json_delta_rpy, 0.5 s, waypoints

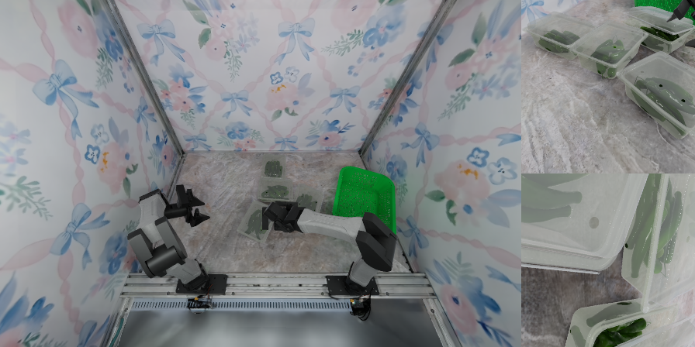R 279 -91 83, 64 -9 -76, 76 0 65, 74. L 263 316 125, 42 -81 -41, -88 -47 0, 73. Camera -126 59 886, 62 1 -78, 1 -100 -1

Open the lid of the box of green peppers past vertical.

{"right": {"position": {"x": 4.4, "y": 3.8, "z": 13.2}, "rotation": {"roll": 2.5, "pitch": -6.7, "yaw": -1.3}}, "left": {"position": {"x": -0.2, "y": -0.1, "z": 0.2}}}
